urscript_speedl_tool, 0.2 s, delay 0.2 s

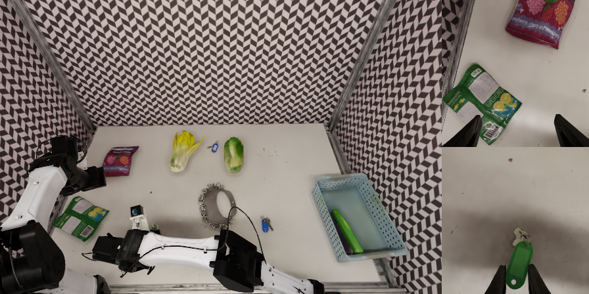R -233 808 293, -6 80 59, 97 -11 24, 23. L -449 740 444, -11 93 34, 95 0 31, 82. Camera 883, -1 77 64, 100 1 0

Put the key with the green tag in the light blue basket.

speedl(in_tool([-0.004, 0.113, -0.020, -0.05, -0.01, -0.01]), a=5) # right
rq_move(221) # right
speedl(in_tool([0.000, 0.000, 0.000, 0.00, 0.00, 0.00]), a=5) # left
rq_move(31) # left
